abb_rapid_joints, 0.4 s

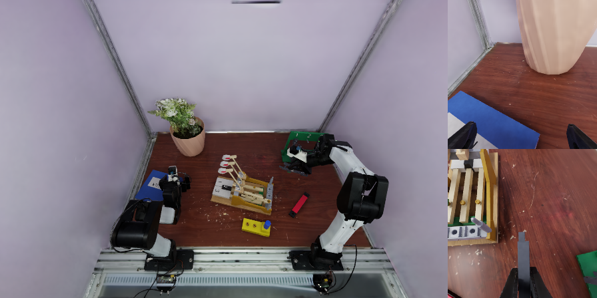R joints -9 105 85 -63 -45 -81, 379 -253 149, 21 68 -70, 96 -29 0, 10. L joints -3 87 13 58 -14 1, 358 325 95, 94 19 -28, 17 -98 -9, 86. Camera -123 67 884, 64 1 -77, 0 -100 -1
T_ROB_R: MoveAbsJ [-9.5,105.1,84.7,-62.6,-44.8,-80.7], vmax, fine, tool0;
T_ROB_R: g_MoveTo 9.8;
T_ROB_L: MoveAbsJ [-3.5,86.7,12.7,57.8,-13.7,1.2], vmax, fine, tool0;
T_ROB_L: g_MoveTo 86.2;

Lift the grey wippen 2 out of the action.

T_ROB_R: MoveAbsJ [-17.0,117.3,80.5,-52.9,-50.7,-92.3], vmax, fine, tool0;
T_ROB_R: g_MoveTo 0.6;
